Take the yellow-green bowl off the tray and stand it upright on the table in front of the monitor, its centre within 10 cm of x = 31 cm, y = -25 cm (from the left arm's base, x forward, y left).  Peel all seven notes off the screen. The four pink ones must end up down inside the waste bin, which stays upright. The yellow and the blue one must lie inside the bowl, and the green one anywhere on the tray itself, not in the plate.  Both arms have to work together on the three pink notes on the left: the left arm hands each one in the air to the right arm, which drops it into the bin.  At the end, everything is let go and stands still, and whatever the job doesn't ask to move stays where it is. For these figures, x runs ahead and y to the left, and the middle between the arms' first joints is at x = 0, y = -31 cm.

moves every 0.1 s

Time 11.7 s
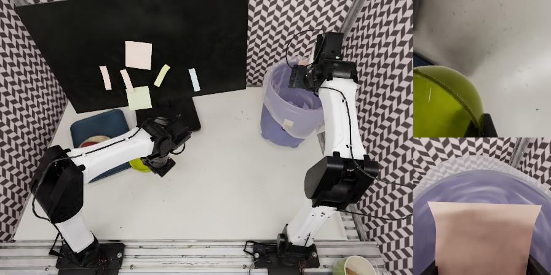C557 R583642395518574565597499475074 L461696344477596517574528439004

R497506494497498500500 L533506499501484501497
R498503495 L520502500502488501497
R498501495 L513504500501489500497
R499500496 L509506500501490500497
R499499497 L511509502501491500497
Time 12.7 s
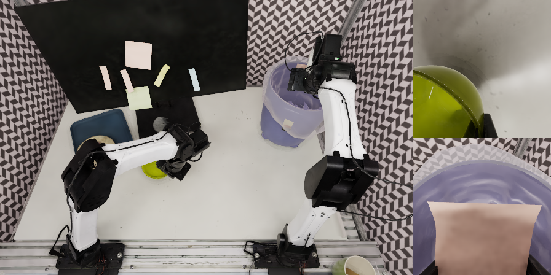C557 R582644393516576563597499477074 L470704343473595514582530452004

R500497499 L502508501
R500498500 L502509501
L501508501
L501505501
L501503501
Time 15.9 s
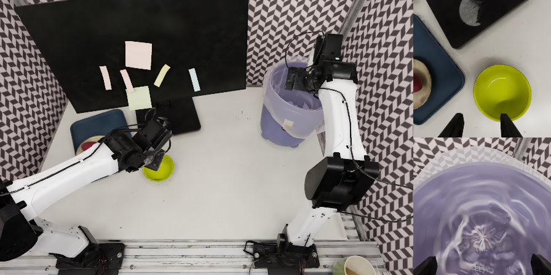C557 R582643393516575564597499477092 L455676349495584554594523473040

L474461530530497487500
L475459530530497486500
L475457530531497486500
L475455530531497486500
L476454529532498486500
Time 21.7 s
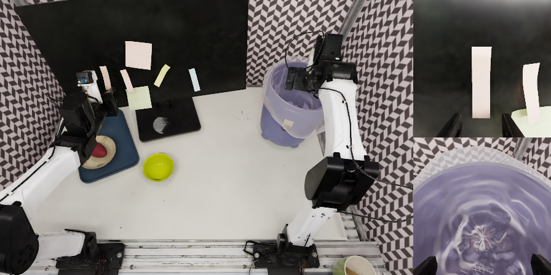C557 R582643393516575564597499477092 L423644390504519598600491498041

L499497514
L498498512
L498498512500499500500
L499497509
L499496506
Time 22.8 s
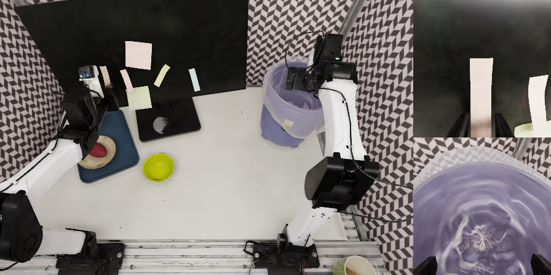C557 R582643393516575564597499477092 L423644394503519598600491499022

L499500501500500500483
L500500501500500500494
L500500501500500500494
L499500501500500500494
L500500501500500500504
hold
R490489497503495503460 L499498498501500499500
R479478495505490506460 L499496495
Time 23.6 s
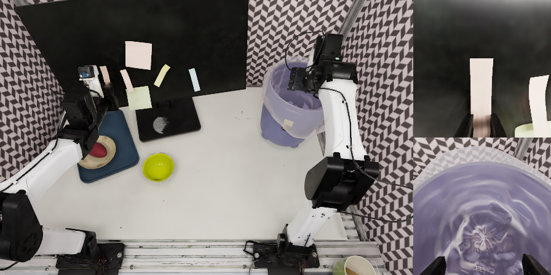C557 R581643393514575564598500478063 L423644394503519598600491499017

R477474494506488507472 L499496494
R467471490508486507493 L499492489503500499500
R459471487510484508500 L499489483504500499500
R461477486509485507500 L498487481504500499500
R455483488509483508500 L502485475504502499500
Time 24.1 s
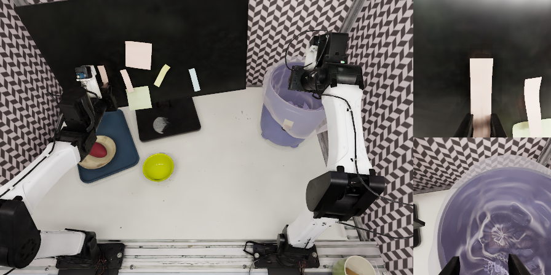C557 R571635389498570571599511492046 L423640392503516599600490498017

R452487491509482508500 L506486472502503500500
R454490493509483508500 L509493472499504501500
R452488492510483508500 L521498471497507502500
R451485492511483509500 L533504471496510503500
R454485492511484508500 L538508472496511504500
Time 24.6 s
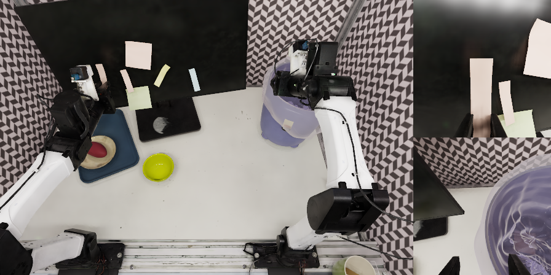C557 R555634384478564574597520512046 L428633383510512599599491492017

R453484492511484509500 L538509472496511504500
R452485491512484510500 L538510473496511505500
R454486491511485510500 L535509475496510505500
R453485490511485510500 L535509474496509505500
R452483490511484510500 L535508474496509505500
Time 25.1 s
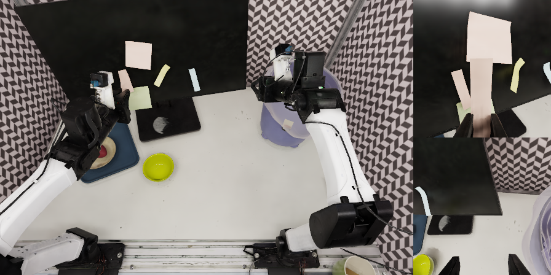C557 R539632380459554574591527531046 L445633375525515596597495476017

R455484490511485510500 L532506475497508505500
R454485489511485511500 L532502474498509505500
R453485488511485511500 L532498473499509504500
R455485489511485510500 L530494474499508504500
R454483488511485511500 L518492481500505502500
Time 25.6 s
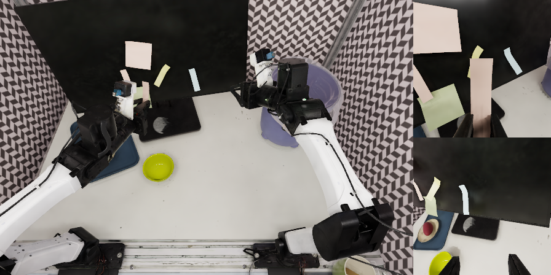C557 R523631376441542569581532549046 L460634367538520591592498462017

R453483488512484511500 L505493488
R456483487511485511500 L497497493
R455483486511485511500 L496497493
R454482486511485511500 L497496493
R457483486511485511500 L497496494
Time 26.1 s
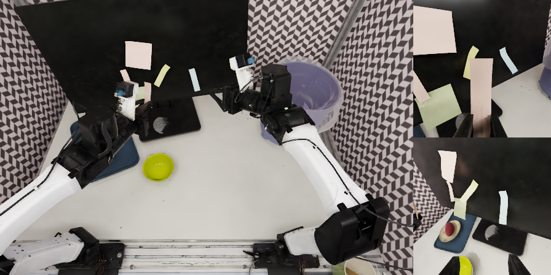C557 R507629372426529560567534566046 L460633366538520590592499462017

R456484486511485511500 L498496495
R455487487511484511500 L500500496
R457490488509485510500 L501503498
R455493489509485510500 L501504499
R457494490508485510500 L500504500
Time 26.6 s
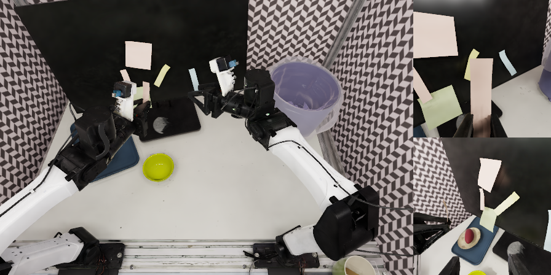C557 R491625367414514548550533580046 L460632364538519591592499462017

R459494490508486510500 L500504500
R470495492506490508500 L500503500
R475495494505491507500 L500503500
R478495495505492506500 L500503500
R477497496504492505500 L500503500
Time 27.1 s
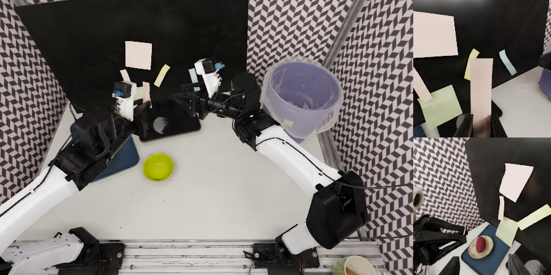C557 R481625366408504539538531587046 L460632364538519591592499462017

R478497496504492504500 L500503500
R481494496504493504500
R483490496505494505500
R484488496505495505500
R484489496504495505500
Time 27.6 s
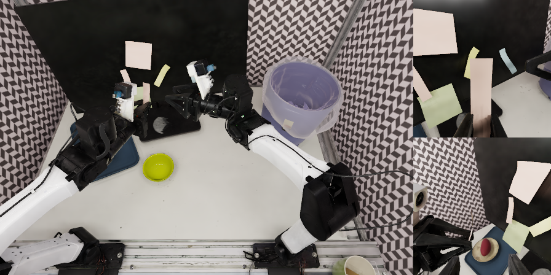C557 R476626365406501533532530590046 L460633364537520591592499462017

R485490496504495504500
R487492497503496504500
R490492497503497503500
R492493498502497503500
R493493498502498502500
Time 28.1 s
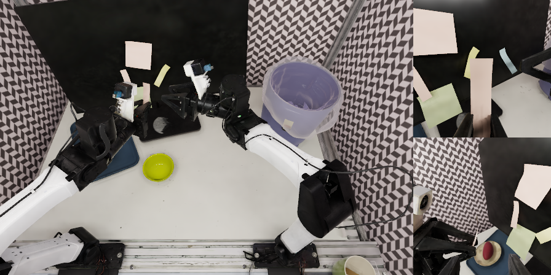C557 R474625365405499531529529591046 L460633364537520591592499462017

R493494498502498502500
R494494498502498502500
R495496499
R497498499
R498499500
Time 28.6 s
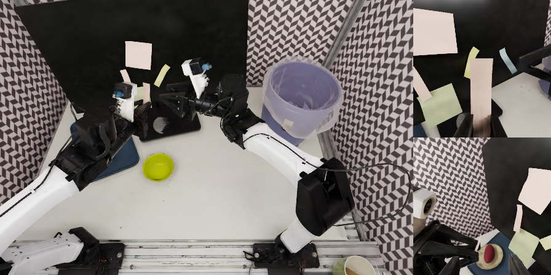C557 R473624365404497529527528592046 L460633364537520591592499462017

hold
hold
hold
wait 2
R486501503499500499500
R471500505
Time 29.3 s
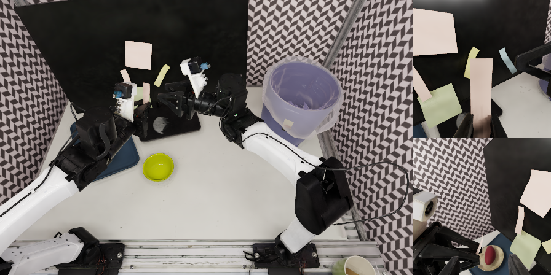C557 R470622365404495528525527593046 L460633364537520591592499462017

R469501505498500499500
R472506508496502498500
R479508512496504498500
R483506513497505498500
R485506511497505498500
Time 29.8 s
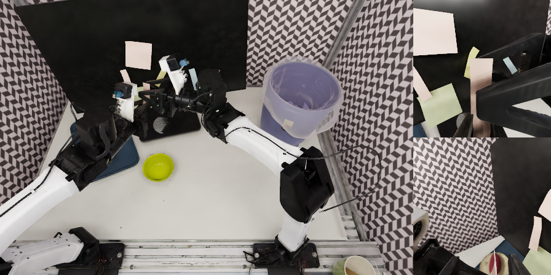C557 R458622366403495525523528593046 L460633364537520591592499462017

R492506509497504498460
R498505508497504498460
R501506507498504498475
R500505499
R500505499
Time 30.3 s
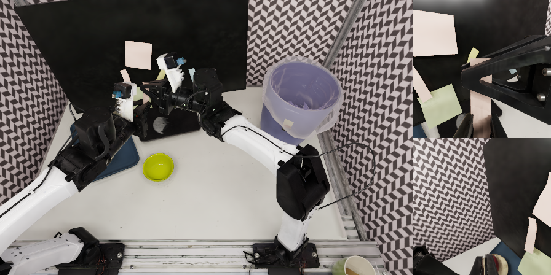C557 R457622368405496529527529592001 L460632364538519591592499462017

R500505499
R500505499
R500505499 L501501501500500500529
R500504499 L501500501500500500529
R500503499 L501500501500500500518
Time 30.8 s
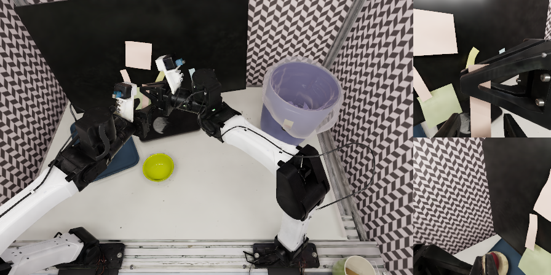C557 R457624368404498529527530591001 L460633364538520591592499462045

L500500500
R507497508500502500500
R512495516500503499500
R524493523500507498500
R535490528500509497500
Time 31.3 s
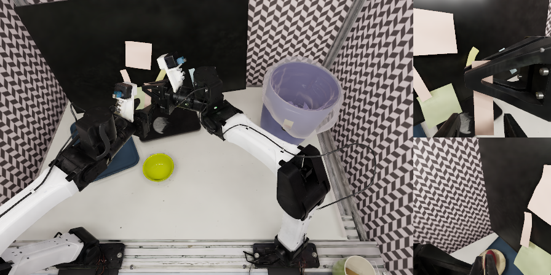C557 R459624371405501531530530590001 L460633364538520591592499462045

R536491527500510497500
R540487521500510497500
R543480514501510497500
R548476513502511497500
R537478509502509499500
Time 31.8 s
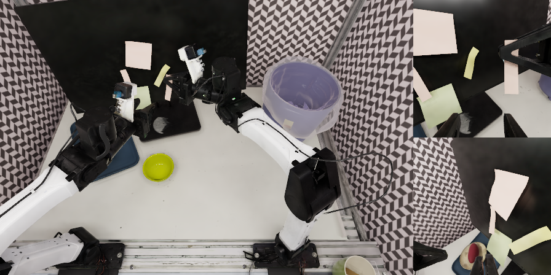C557 R474624379410507543543530585001 L460633364538520591592499462045

R537484509501509498500
R539489510500510497500
R547490512500512496500
R539489510501510497500
R540490508500511497500 L495503504501495499500
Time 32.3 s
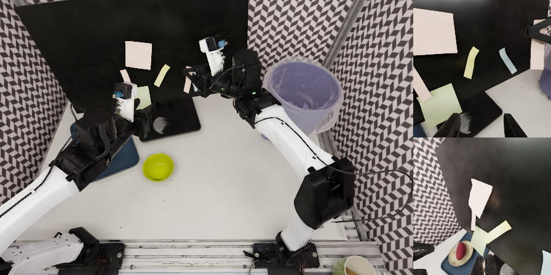C557 R487620382415511552553528580001 L460633364537520591592499462045

R541493508499511496500 L491506509501490498500
R548494510499512495500 L487509513501486498500
R539493509500510496500 L490506511500488498500
R540491508500511496500 L490507511500488497500
R540490507500511496500 L489508511500486496500
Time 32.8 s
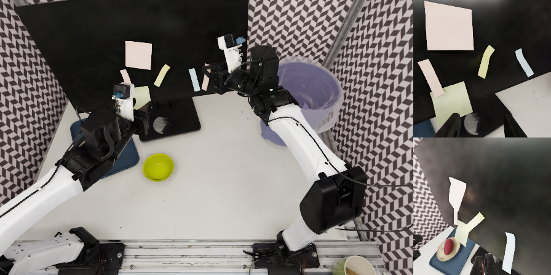C557 R500621385422518560562528573001 L456635368525518595597499474045

R547487508501512496500 L487511512500484495500
R540483506502510497500 L491510510500488496500
R540483506502511497500 L489509509500487496500
R541485506502511496500 L488507510501486495500
R547487507501512495500 L487510511501484495500
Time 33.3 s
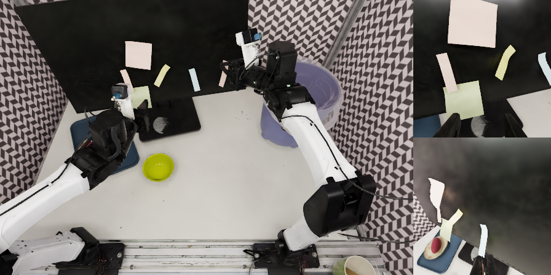C557 R514620388430523568572525565001 L452638371511516598599495490045

R539487506502510496500 L490510509500488496500
R539488505502510496500 L489510509500487496500
R540489504502511496500 L488509511500486496500
R548489506502512495500 L486511513500484496500
R539487504502510496500 L490509510500488497500
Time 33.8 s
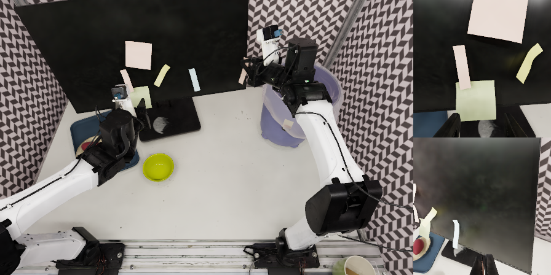C557 R530620392441528576581522555001 L448643375496517599600493505045

R539488504502510496500 L489505513500488497500
R539492504502511495500 L488503518501488497500
R547495506501512495500 L487504523500487498500
R538494505502510496500 L489500518501490498500
R538494505502510496500 L491495515502492497500
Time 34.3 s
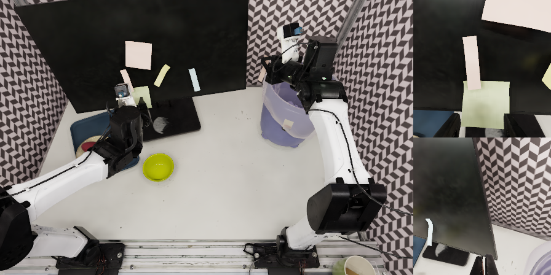C557 R544620394452532582588518544001 L445647380485518597598493517045

R539498506502511495500 L492492513502494497500
R546500508501512494500 L493493516501494498500
R538499507502510495500 L495495513500495499500
R538502508501511495500 L497497509500497499500
R539507510501511495500 L498497505
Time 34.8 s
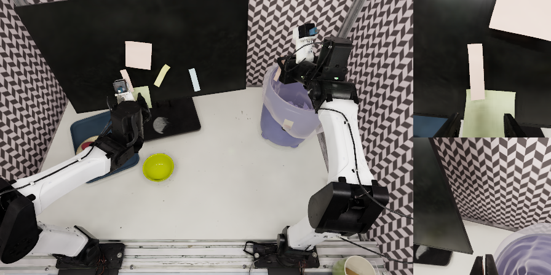C557 R556621396463534587593512535001 L443646384481517597598492521045

R547512511500513494500 L498497504
R539511510500511496500 L499497504
R539517511499511496500 L499497504
R539521512499511495500 L499498504
R542524513499512495500 L498500502
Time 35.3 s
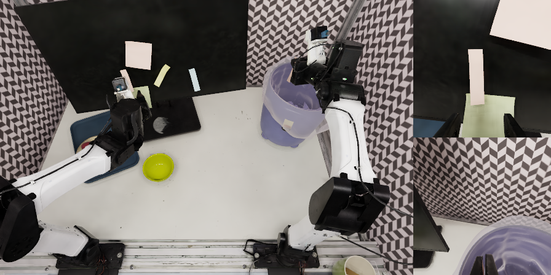C557 R569625398475537590597508524001 L443645385480517597597491522045

R539520512500511495500 L499503501
R532519510500510496500 L499503500
R525517509501509496500
R523517508502508496500
R523516507502508496500
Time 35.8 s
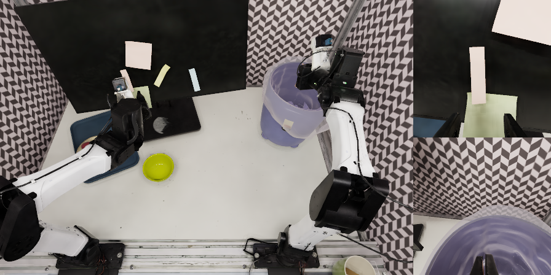C557 R576633399485540590599504515001 L443646385480518596597491522045

R522512507502508497500
R520508506503507497500
R518507506502506498500
R518508505502506498500
R518508505502506498500
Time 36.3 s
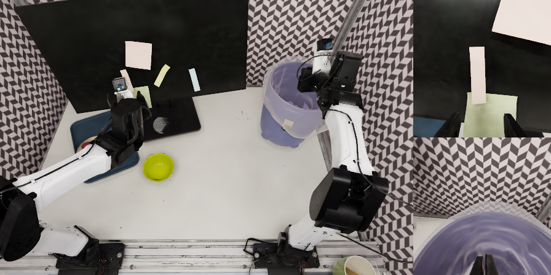C557 R580636400490540591599501511001 L443646385480518596597491522045

R517509505501506498500
R515507505501505499500
R513504505502504499500
R512504504502504499540
R512504503501503499540
